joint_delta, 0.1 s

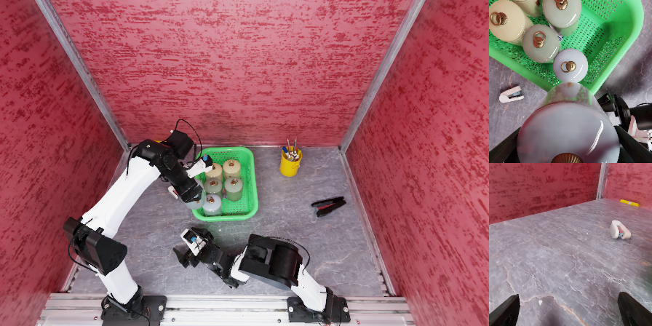R joints 70 125 47 64 15 5, 211 164 67, 56 80 -23, 82 -57 0, 89. L joints -25 103 111 -84 8 26, 327 129 244, 15 -22 -96, -79 -61 1, 82. Camera -96 -51 923, 62 0 -78, 1 -100 1

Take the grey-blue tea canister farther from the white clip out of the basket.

L557424402520555665459
